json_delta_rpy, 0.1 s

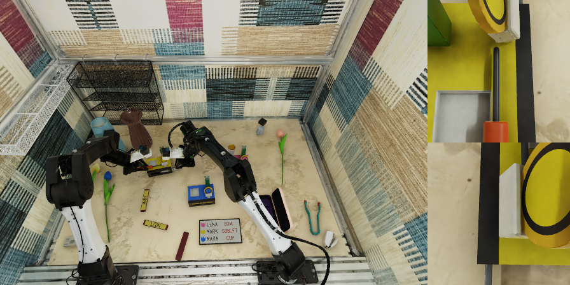R 432 100 37, -11 60 -79, 98 19 1, 13. L 419 243 54, 12 -62 -77, -98 -20 1, 14. Camera -116 -60 887, 62 -1 -78, -3 -100 -1

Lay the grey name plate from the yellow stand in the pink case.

{"left": {"position": {"x": -0.4, "y": -0.1, "z": 0.0}, "grip": 0.09}}
